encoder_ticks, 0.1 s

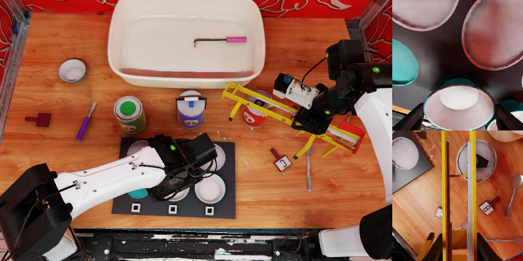R joints 4 90 84 -75 -12 -54, 303 -251 173, 13 22 -97, 85 -53 0, 36. L joints -57 99 66 -56 0 -85, 163 51 48, 1 0 -100, 47 -88 1, 81. Camera -12 18 860, 38 -3 -93, 1 -100 3
2093,3077,3007,1189,1912,1436,36,1401,3178,2797,1407,2044,1082,81

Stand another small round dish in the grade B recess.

2093,3077,3007,1189,1912,1436,0,1402,3182,2789,1419,2044,1083,40
